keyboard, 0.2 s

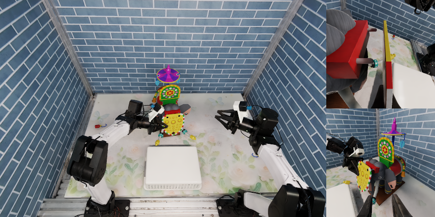R 265 580 449, -87 5 50, 50 0 87, 28. L 21 693 461, 94 33 5, 16 -33 -93, 4. Camera 882, 1 77 64, 100 -1 0

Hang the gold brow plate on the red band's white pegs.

L> d1 w4 x4
